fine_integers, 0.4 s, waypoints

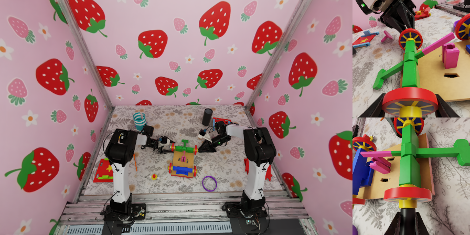R 318 -111 51, -18 80 -57, 88 -13 -45, 19. L 341 70 48, -7 -96 -27, -96 14 -25, 59. Camera -132 66 863, 67 -2 -74, -2 -100 1
31809,-11114,5094,-18232,-12571,-4340,1914,34109,7015,4809,11722,-16519,11851,5906

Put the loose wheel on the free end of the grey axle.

31708,-10828,5265,-18095,-12678,-4420,0,33838,6668,4715,11551,-16516,11883,1811
